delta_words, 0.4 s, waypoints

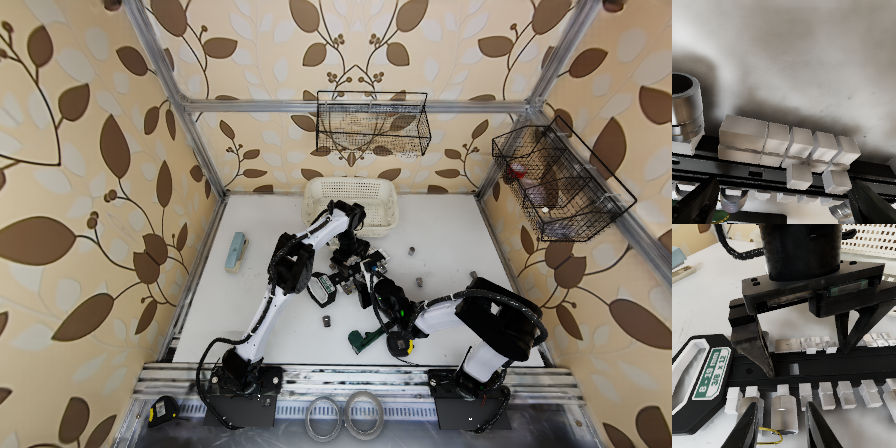R 70 814 419, -49 41 77, 86 9 50, 31. L 55 857 499, 21 95 -23, 68 2 73, 89. Camera 890, -1 78 62, 100 1 0

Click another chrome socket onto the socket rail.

R right 45 down 19 away 8 tipnear 19 cw 11 close 1 L right 4 down 17 near 7 tipnear 1 cw 1 open 1
